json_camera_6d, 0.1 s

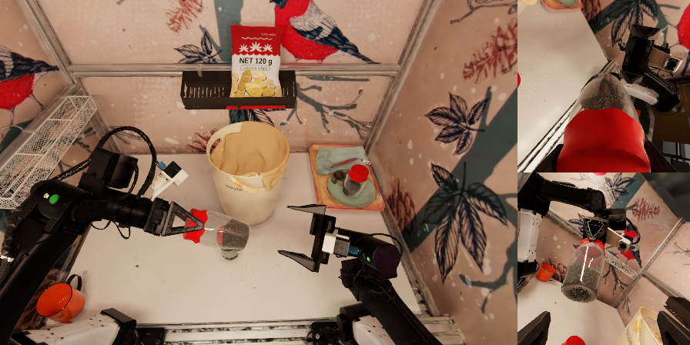R 65 127 557, -96 -23 -13, 22 -97 10, 93. L -142 111 538, 87 32 37, 44 -15 -89, 65. Camera 841, 1 -67 -74
{"right": {"position": [0.065, 0.127, 0.557], "rotation": [0.153, -0.065, -0.986, 0.218, -0.971, 0.098], "gripper": 0.093}, "left": {"position": [-0.142, 0.111, 0.538], "rotation": [0.229, -0.934, 0.275, 0.439, -0.153, -0.885], "gripper": 0.065}}

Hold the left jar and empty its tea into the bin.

{"right": {"position": [0.056, 0.117, 0.537], "rotation": [0.193, 0.007, -0.981, 0.238, -0.970, 0.040], "gripper": 0.094}, "left": {"position": [-0.125, 0.091, 0.517], "rotation": [0.222, -0.958, 0.184, 0.308, -0.110, -0.945], "gripper": 0.025}}
